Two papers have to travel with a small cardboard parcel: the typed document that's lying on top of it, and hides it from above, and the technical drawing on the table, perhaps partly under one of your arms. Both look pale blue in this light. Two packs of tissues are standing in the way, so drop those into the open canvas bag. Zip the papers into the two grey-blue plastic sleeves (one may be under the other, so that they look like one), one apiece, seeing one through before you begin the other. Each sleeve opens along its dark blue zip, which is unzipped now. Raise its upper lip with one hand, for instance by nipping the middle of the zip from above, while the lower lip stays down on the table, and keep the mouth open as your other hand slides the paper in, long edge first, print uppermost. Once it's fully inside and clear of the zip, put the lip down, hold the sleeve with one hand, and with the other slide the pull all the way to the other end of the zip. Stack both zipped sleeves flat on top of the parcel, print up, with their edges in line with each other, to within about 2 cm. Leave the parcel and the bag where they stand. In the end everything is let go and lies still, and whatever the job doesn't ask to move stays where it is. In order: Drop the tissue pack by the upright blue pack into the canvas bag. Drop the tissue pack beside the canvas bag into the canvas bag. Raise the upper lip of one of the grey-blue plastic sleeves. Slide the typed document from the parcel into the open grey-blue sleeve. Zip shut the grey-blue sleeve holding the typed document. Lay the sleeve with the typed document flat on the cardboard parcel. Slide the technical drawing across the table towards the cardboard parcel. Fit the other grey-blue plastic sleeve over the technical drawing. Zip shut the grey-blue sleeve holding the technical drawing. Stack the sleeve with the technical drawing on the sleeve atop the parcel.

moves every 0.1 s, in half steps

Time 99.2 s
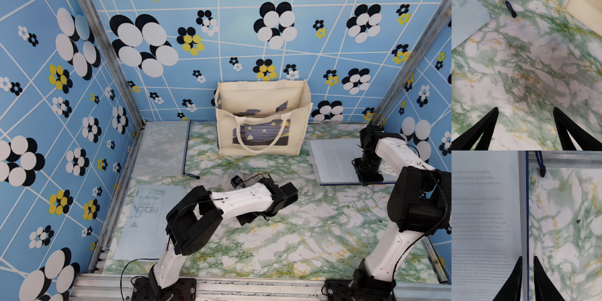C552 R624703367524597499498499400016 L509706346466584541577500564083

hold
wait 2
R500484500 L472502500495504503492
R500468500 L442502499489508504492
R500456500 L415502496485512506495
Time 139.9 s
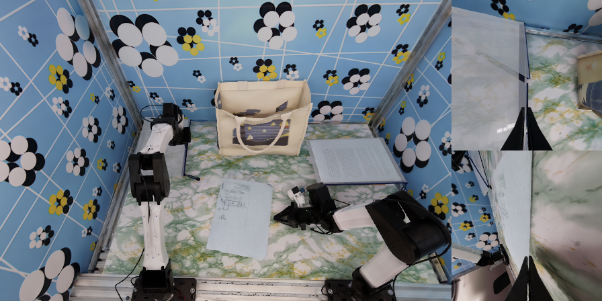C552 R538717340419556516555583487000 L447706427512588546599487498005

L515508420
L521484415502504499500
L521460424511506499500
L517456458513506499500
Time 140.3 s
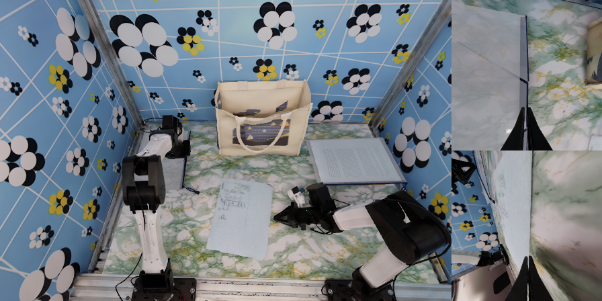C552 R538717340419556516555583487000 L447710410512591541599487499005

L522468453511508499500
L526480441508510498500
L529492413502512499500
L527486434503510498500
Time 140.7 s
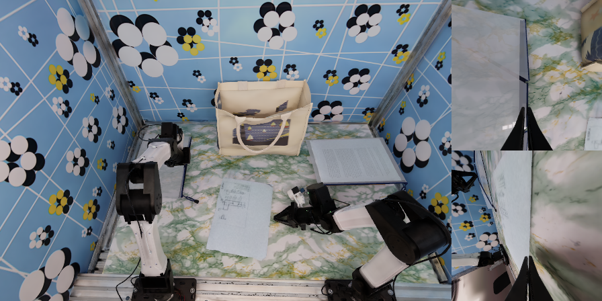C552 R538717340419556516555583487000 L448710402513590541599488496005

L526480441505510497500
L528482436507510496500
L530490412502512496500
L529490433502510496500
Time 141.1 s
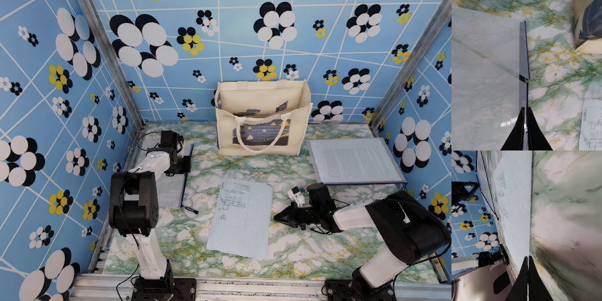C552 R538717340419556516555583487000 L450709391514590541599488493005

L528488436502510496500
L528492431502510496500
L530498407500510496500
L527496430502508495500
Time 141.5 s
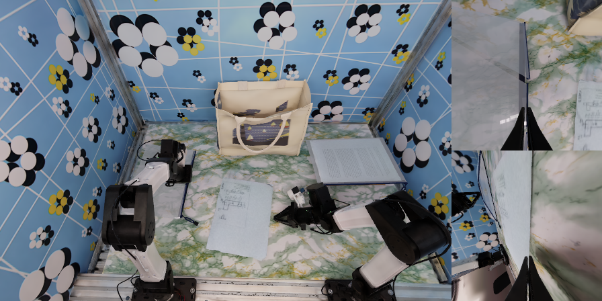C552 R538717340419556516555583487000 L453708379515590541599488489005

L526494432502508495500
L526498428502508495500
L529502405498510497500
L526500428500508496500
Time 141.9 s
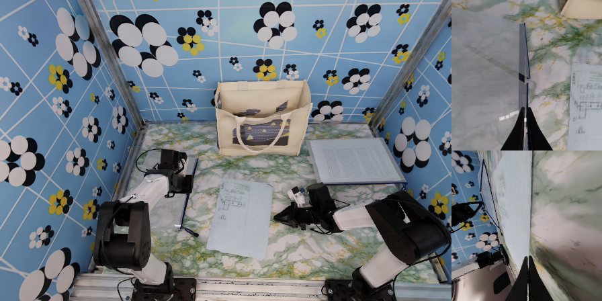C552 R538717340419556516555583487000 L455707368517590541598488486005

L527500430500508496500
L528506420495508496500
L532512402494510497500
L526508423495506496500
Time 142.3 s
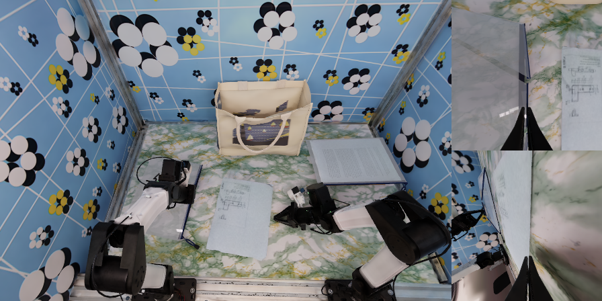C552 R538717340419556516555583487000 L459706358519589541597488481005

L533510437494504494500
L540514450492500493500
L546518451491500492500
L539516459491496492500
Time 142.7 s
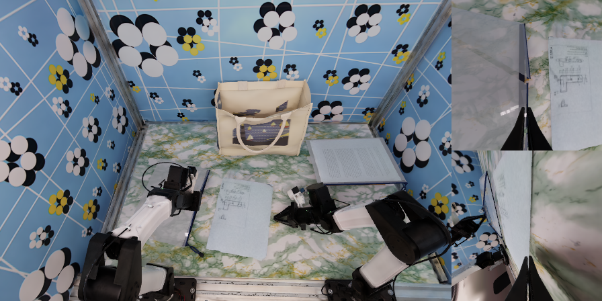C552 R538717340419556516555583487000 L465707352523589539596485477005

L529514470493494492500
L526512476494494494500
L522510478495494496500
L520508482497494495500
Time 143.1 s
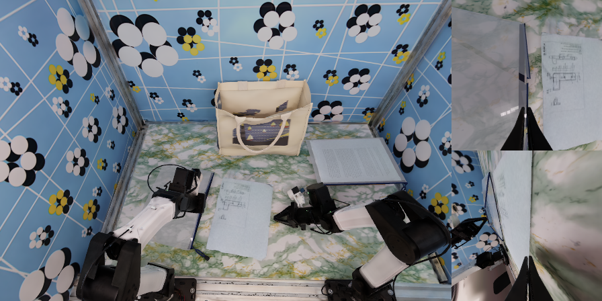C552 R538717340419556516555583487000 L469707350525589538596482478005

L518508483497494495500
L514510485498494497500
L512510484496496489500
L512512484493496479500
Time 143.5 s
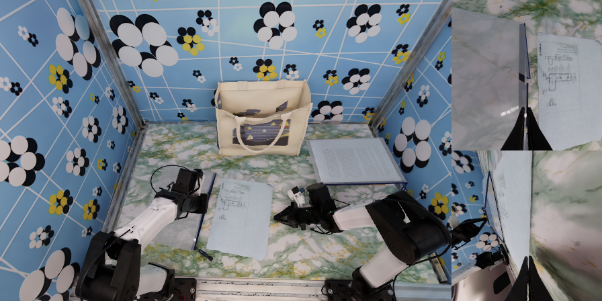C552 R538717340419556516555583487000 L471708350527589538596480479005

L510512485494498481500
L510510485494498485500
L512508484497500490500
L507510484496500493500
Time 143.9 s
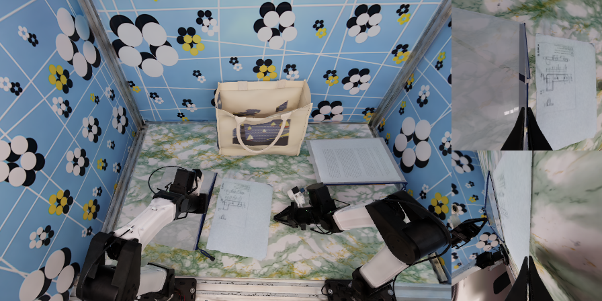C552 R538717340419556516555583487000 L472708350531588537595476480005

L507510484496498493500
L507510484496498493500
L505508485496498493500
L506504487497500495500
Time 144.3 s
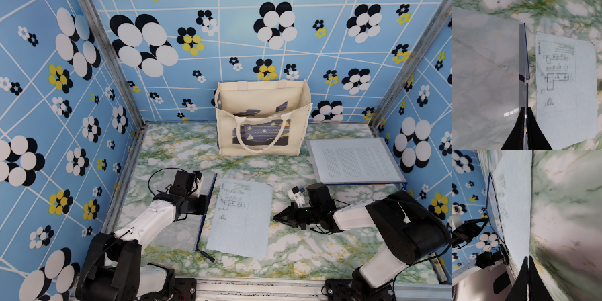C552 R538717340419556516555583487000 L472709349531587538595475480005

L506504490495500496500
L505502493
L503504494
L502504495
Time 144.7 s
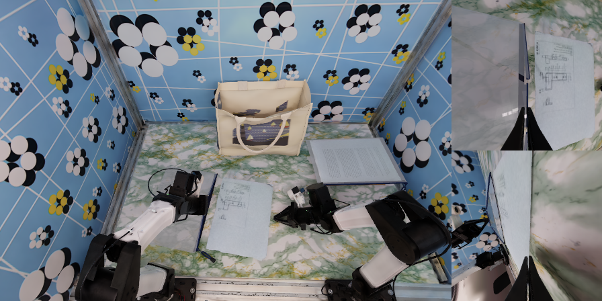C552 R538717340419556516555583487000 L472708349532587538594473480005

L502504495
L500504496
L500504496
L500504496
L500504496
L500504496
L498504497
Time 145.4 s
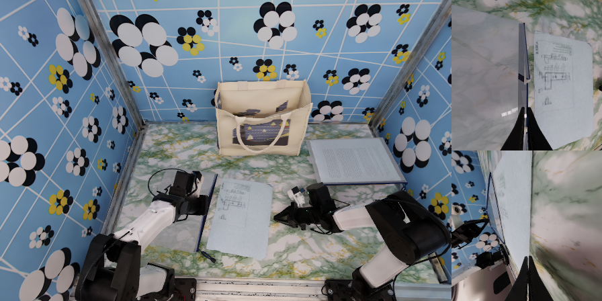C552 R538717340419556516555583487000 L473708349533587537594472481005

L498504497
L497502499
hold
hold
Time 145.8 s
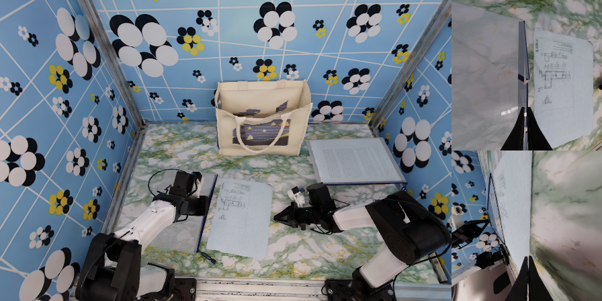C552 R538717340419556516555583487000 L473709348533587536594472481005

L497498502
L497498502
L498498504
L498498504
L498498504
R500506500 L498498504
R499512498 L498498504
R497516499 L498498504
R497518499 L499498503
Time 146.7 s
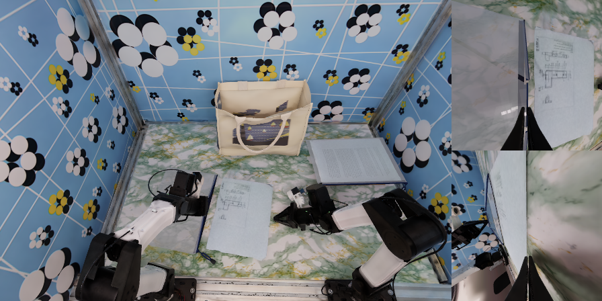C552 R538719340419557516555582487000 L473709348533588535594472481005

R497518499 L499498503
R498518497 L500498504
R489512504503504501500 L498496505
R482510508500508500500 L500496504
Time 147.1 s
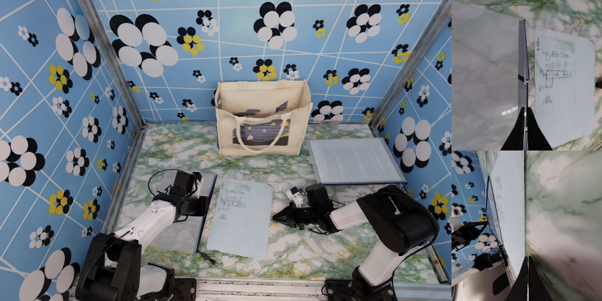C552 R537720341418555517554583488000 L472709348533588535594473481005

R466510510499510498500 L500496504
R455510510498508497500 L500496504
R445510513497508495500 L500496504
R444512515495508496500 L500496504
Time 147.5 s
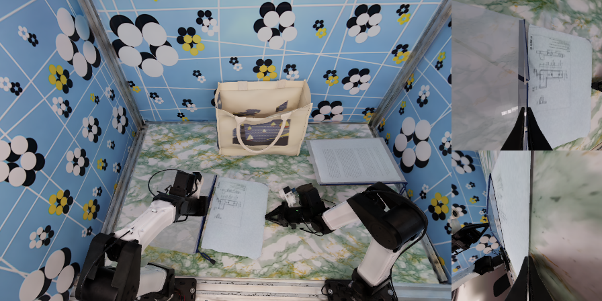C552 R529720342418554517553584488000 L472709348532588535594473481005

R442512515495508496500 L502496503
R442514512495508496500 L502496503
R443516509494506494500 L502496503
R443518509494506494500 L500496504
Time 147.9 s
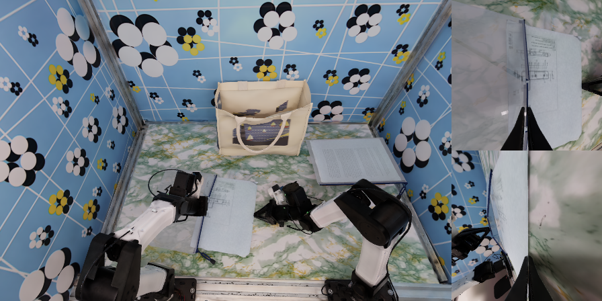C552 R518720345418554517553584488000 L472709348532588535594473481005

R445520508493506492500 L500496504
R444520507493506492500
R446522506493506492500
R446522506493506492500
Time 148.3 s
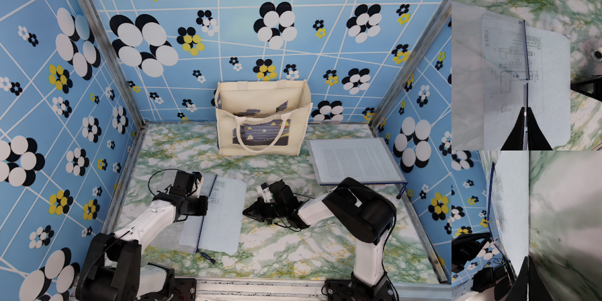C552 R508720347418554517553584488000 L472709348532588536594473481005

R446522506493506492500
R446524506493506492500
R445524504493506492500
R445524504493506492500
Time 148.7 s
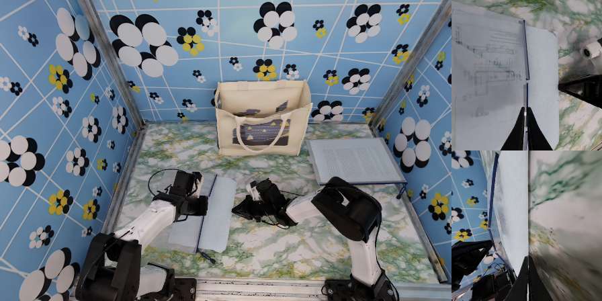C552 R498720349418554517553584488000 L472709348532588536594473481005

R445524504492504491500
R445524504494504490500
R446524503495504491500
R450524501495504491500
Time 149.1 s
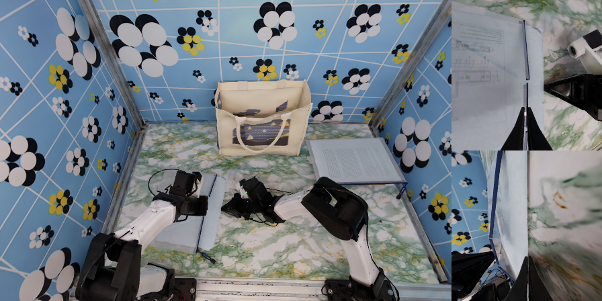C552 R488720351418555517553584488000 L472709348532588536594473481005

R456524500495504491500
R461524499495504491500
R467524498496504493500
R469524497496502493500
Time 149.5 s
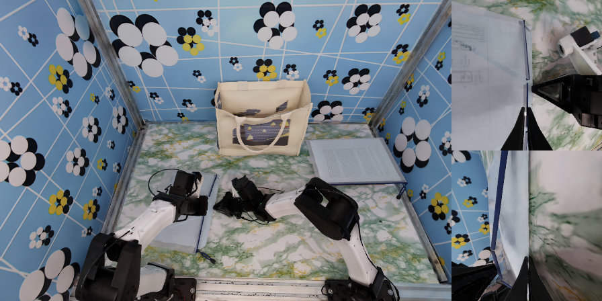C552 R481720353418555517553584488000 L472709348532588536594473481005

R473522497496502493500
R476522498496502493500
R479524496496502493500
R478524494496502493500
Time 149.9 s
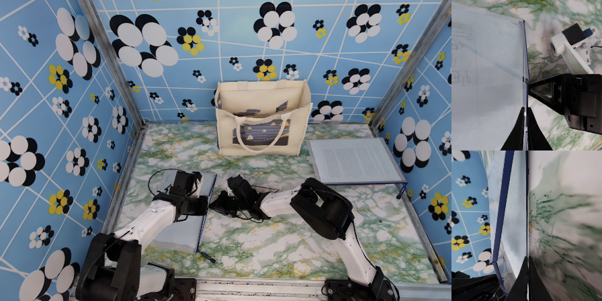C552 R476720354418555517553584488000 L472709348532588536594473481005

R478524494496502493500
R477524492496502493500
R483522491496502493500 L503500498
R491520489496502493500 L505500497
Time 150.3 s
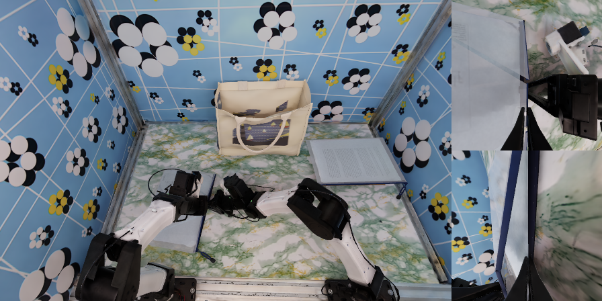C552 R473720355418555517553584488000 L472709348531588536595474482005

R499512489496502493500 L505500497
R501504490496502493500 L505500497
R506494487497502495500 L503500498
R513486486498500497500
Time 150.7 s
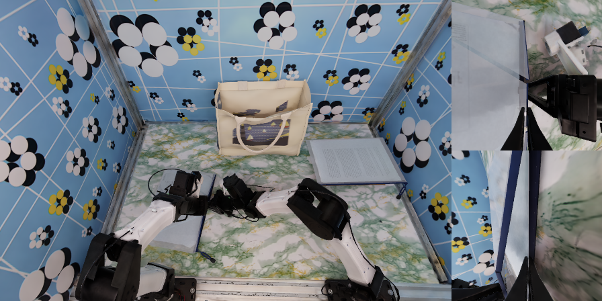C552 R472720355418555517554583487000 L472709348531588536595474482005

R530478483
R541470479
R543466483
R535460489 L496502500
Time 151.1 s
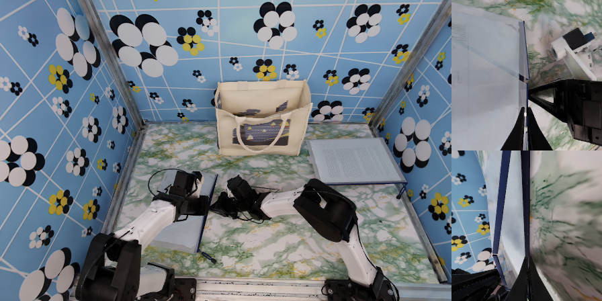C552 R478718351420558516556582485000 L473709348534587536594471481005

R529462495 L496502500
R525470495 L496502500
R521474493 L496502500
R521476493 L496502500
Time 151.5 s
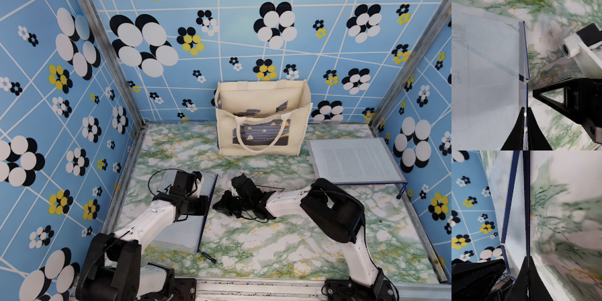C552 R481716351420557516556582485000 L473709348534587536594472481005

R521474493 L496502500
R521472493 L496502500
R517474493
R510478494
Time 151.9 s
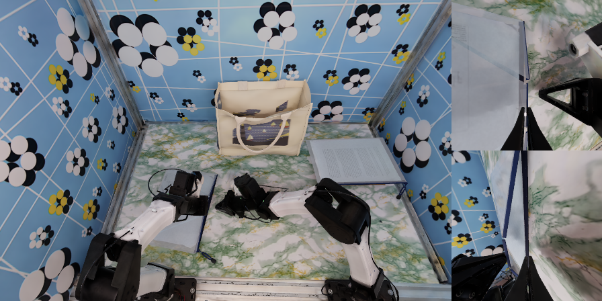C552 R483715351420557516556582485000 L473709348533587536594472481005

R507480496
R506482494
R507482496
R507482496
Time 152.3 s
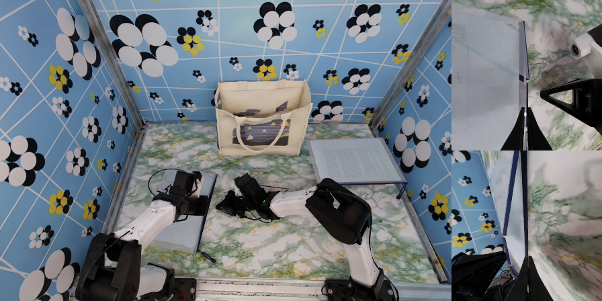C552 R484714350420557516556582485000 L473709348533587536594472481005

R503484498
R502488499
hold
hold
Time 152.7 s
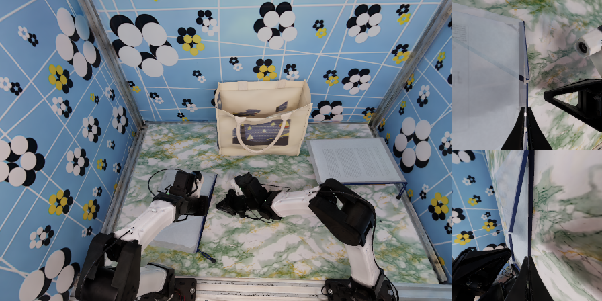C552 R484712350419556516555583487000 L473709348533587536594472481005

hold
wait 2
R521494481510492494500
R543488462520486486500
R543488462522486485500
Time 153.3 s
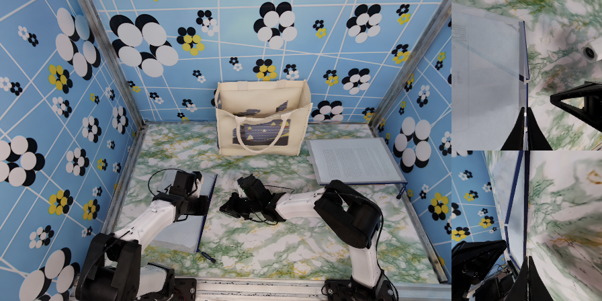C552 R489712346420558515558581492000 L473709348533587536594472481005

R544482459528482484500 L525506495500500504500
R549488456530480480500 L550510495500500509500
R548500459523484480500 L548510496502498508500
R542498449527480478500 L552514503500492509500
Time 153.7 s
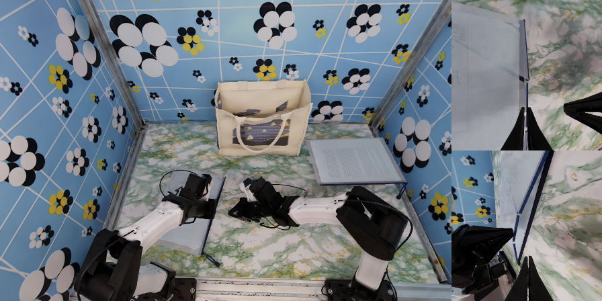C552 R496707341423561516563577508000 L480710345532588535594476475005

R539500439532478475500 L553514509502488512500
R530506448525482479500 L542510513503488510500
R522508453527482478514 L535512512505488509500
R513510463530482476507 L521518516505484509500
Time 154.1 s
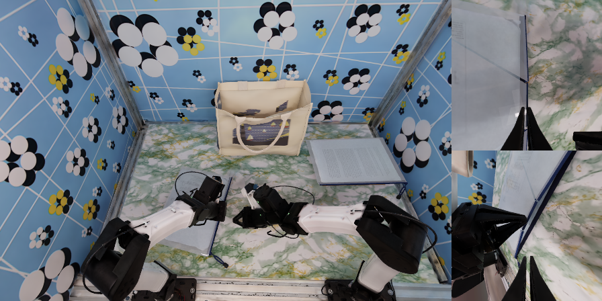C552 R500705333425564516566571522004 L487712345527589535595481475005

R512514452533478470506 L522528515505486513500
R508512445538474469500 L525532511502490512500
R506512446540476468507 L514528513504490511500
R507516448540476468500 L504524516505490509500
